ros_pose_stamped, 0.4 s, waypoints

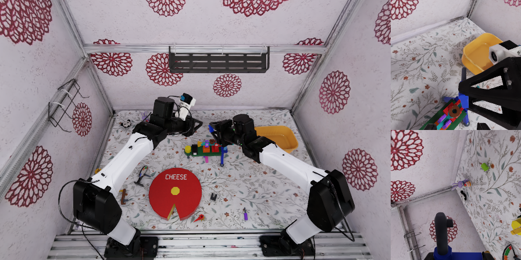R 410 -23 242, 68 60 -42, -41 -16 -90, 35. L 392 50 302, 52 -72 -46, -69 -67 27, 32. Camera -129 61 885, 64 -1 -77, -1 -100 0
right_pose: {position: {x: 0.4102, y: -0.0226, z: 0.2423}, orientation: {x: -0.739, y: 0.404, z: -0.181, w: 0.507}}
right_gripper: {position: 0.0355}
left_pose: {position: {x: 0.3922, y: 0.0501, z: 0.3019}, orientation: {x: 0.812, y: -0.266, z: 0.422, w: 0.304}}
left_gripper: {position: 0.0320}

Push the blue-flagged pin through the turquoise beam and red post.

right_pose: {position: {x: 0.4198, y: -0.0037, z: 0.2824}, orientation: {x: -0.692, y: 0.399, z: -0.167, w: 0.578}}
right_gripper: {position: 0.0242}
left_pose: {position: {x: 0.3924, y: 0.0500, z: 0.3027}, orientation: {x: 0.811, y: -0.266, z: 0.423, w: 0.304}}
left_gripper: {position: 0.0328}
